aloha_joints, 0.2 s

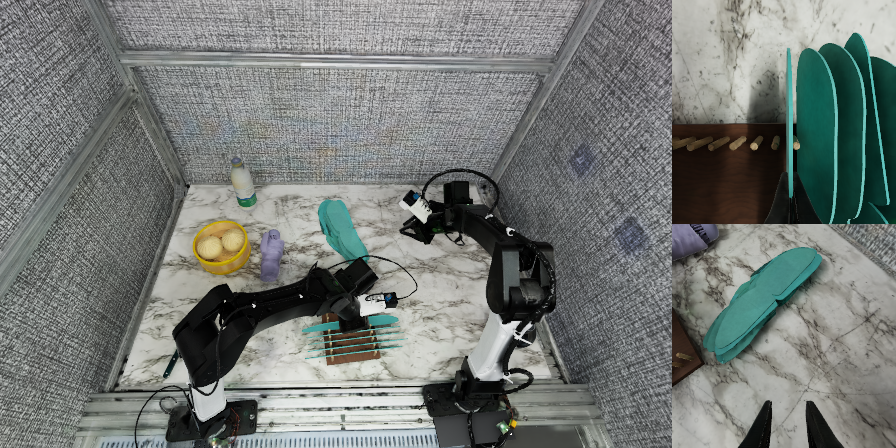R joints -4 108 77 -31 -40 -46, 447 -229 118, 41 61 -68, 80 -60 -4, 25. L joints -58 105 72 -35 12 28, 192 -66 67, 2 -42 -91, -100 -4 0, 2. Camera -123 50 896, 61 -7 -79, -8 -100 3
[-1.010, 1.841, 1.261, -0.606, 0.209, 0.486, 0.02, -0.077, 1.884, 1.352, -0.536, -0.691, -0.803, 0.27]

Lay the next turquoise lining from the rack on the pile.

[-0.998, 1.785, 1.403, -0.811, 0.212, 0.498, 0.00, -0.121, 1.835, 1.354, -0.685, -0.833, -1.035, 0.28]
